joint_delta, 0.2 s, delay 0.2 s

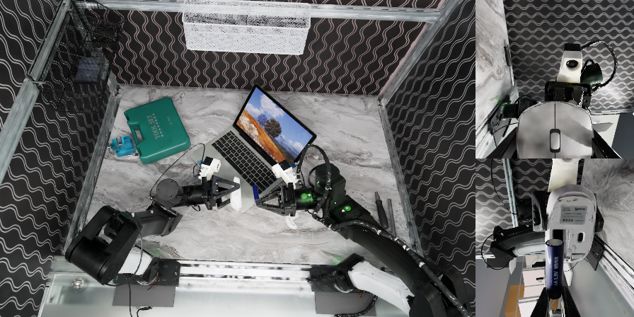R joints 34 60 34 6 -59 70, 161 -29 239, -7 98 -17, 4 -17 -98, 13. L joints -28 81 16 76 55 -100, 204 42 211, 11 -99 10, 1 10 100, 57. Camera -110 44 989, 47 -1 -88, 3 -100 2

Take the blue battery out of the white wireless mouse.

R498489477494483492495 L497499499499502500490
